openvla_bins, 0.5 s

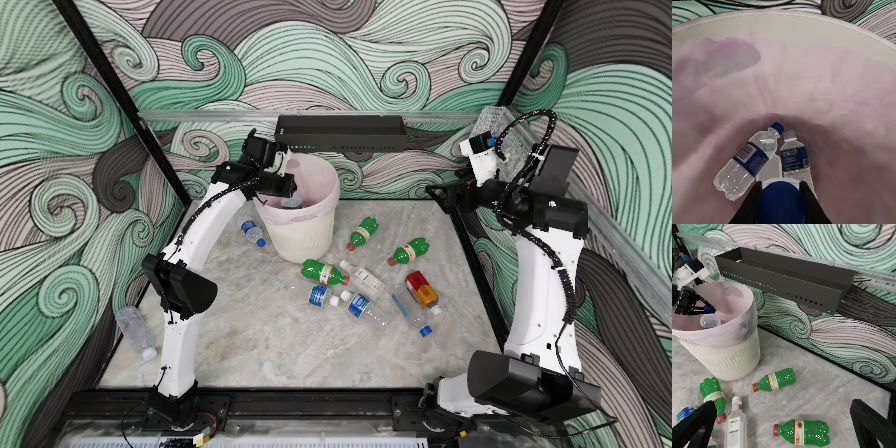R 246 -96 584, -53 -36 76, 82 -43 37, 94. L -140 -113 797, 31 -5 95, 95 13 -30, 29. Camera 801, 0 -65 -76

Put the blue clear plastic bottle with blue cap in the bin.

128 128 128 128 128 128 255 130 148 158 118 116 149 116
